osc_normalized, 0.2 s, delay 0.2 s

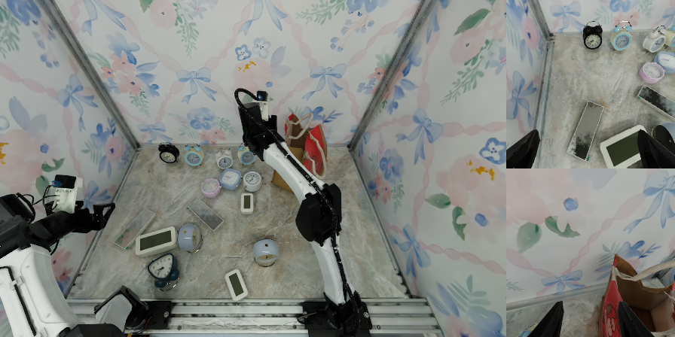R 594 -103 307, 91 -31 -28, -28 -95 13, 51. L 243 410 261, 80 -6 -60, -7 -100 0, 92. Camera -46 -48 796, 63 0 -78, 0 -100 0

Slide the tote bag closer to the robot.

[-0.041, -0.059, 0.009, -0.152, 0.118, 0.097, -0.13, 0.000, 0.000, 0.000, 0.000, 0.000, 0.000, -1.00]
